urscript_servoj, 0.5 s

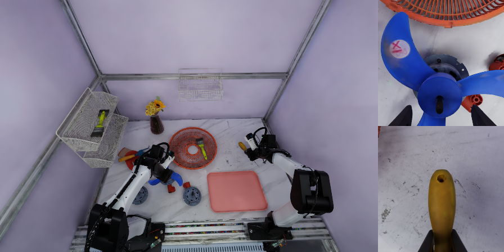R joints -4 93 55 -17 -18 -23, 401 -279 78, 56 27 -78, 42 -91 -1, 20. L joints -14 74 52 -52 7 18, 252 216 100, 25 -20 -95, -56 -83 2, 64. Camera -109 88 906, 66 -1 -75, -1 -100 0
servoj([-0.0747, 1.6228, 0.9616, -0.3001, -0.3175, -0.4058]) # right
rq_move(201) # right
servoj([-0.2480, 1.2863, 0.9140, -0.9027, 0.1263, 0.3146]) # left
rq_move(82) # left

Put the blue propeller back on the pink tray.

rq_move(255) # right
servoj([-0.2250, 1.2767, 0.8450, -0.7906, 0.1691, 0.3249]) # left
rq_move(80) # left
